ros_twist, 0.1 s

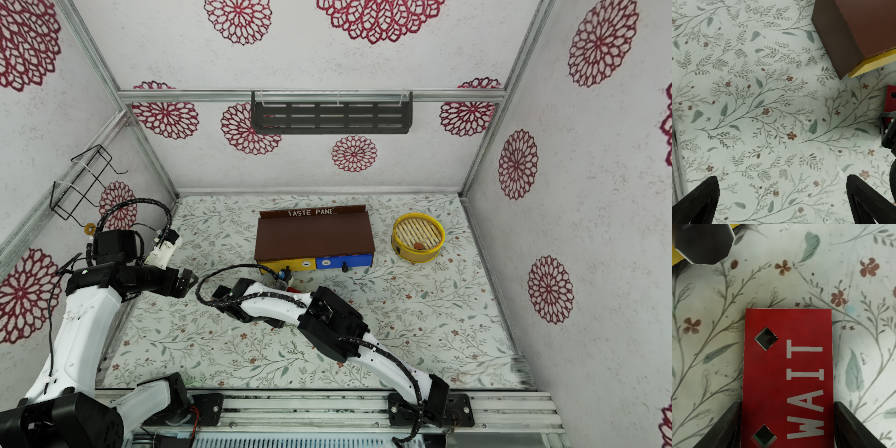R 266 90 16, 44 -26 -86, -50 -87 1, 60. L 271 330 196, 54 -14 -83, -28 -96 -3, 92. Camera -139 -87 894, 64 1 -77, 0 -100 -1

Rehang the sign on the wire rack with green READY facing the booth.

right_twist: {linear: {x: 0.001, y: -0.008, z: 0.103}, angular: {x: 0.14, y: -0.03, z: 0.02}}
right_gripper: {position: 0.050}
left_twist: {linear: {x: 0.010, y: -0.025, z: 0.007}, angular: {x: 0.01, y: -0.24, z: -0.20}}
left_gripper: {position: 0.093}
